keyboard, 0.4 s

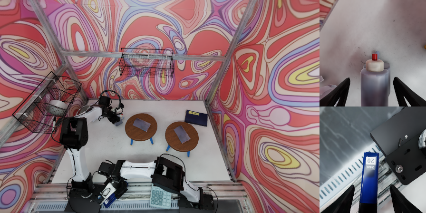R -222 874 134, -28 90 -34, -78 -1 63, 67. L -317 844 636, 20 88 42, 65 20 -73, 82. Camera 915, 3 74 67, 100 -4 0

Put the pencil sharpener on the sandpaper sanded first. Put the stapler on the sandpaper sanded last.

R> x1
